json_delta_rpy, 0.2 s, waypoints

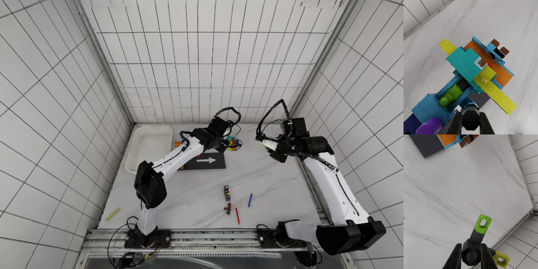R 310 -255 283, 53 12 -84, 77 -48 42, 18. L 385 -45 232, 51 -39 -77, -66 -75 -6, 14. Camera -120 61 893, 65 0 -76, 0 -100 0

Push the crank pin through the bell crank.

{"right": {"position": {"x": -0.2, "y": 0.2, "z": 0.0}, "rotation": {"roll": 0.1, "pitch": 0.0, "yaw": 0.0}, "grip": 0.00}, "left": {"position": {"x": -1.9, "y": -0.9, "z": 11.3}, "rotation": {"roll": -0.5, "pitch": -0.7, "yaw": 0.0}, "grip": 0.00}}
